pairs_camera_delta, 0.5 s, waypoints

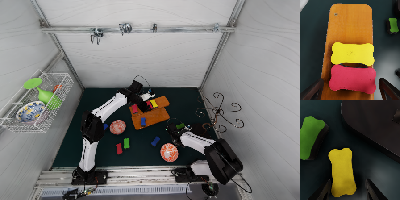R 232 276 886, 40 23 89, 73 51 -46, 53. L -19 36 897, 55 32 77, 43 69 -59, 89. Camera 879, 1 -64 -76

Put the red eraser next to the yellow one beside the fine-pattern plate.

R: position x=-3 y=-18 z=-25 rotation rx=+0.2 ry=-0.1 rz=+0.7 grip=-1 | L: position x=+12 y=-2 z=+6 rotation rx=+0.5 ry=-0.1 rz=-0.8 grip=+1
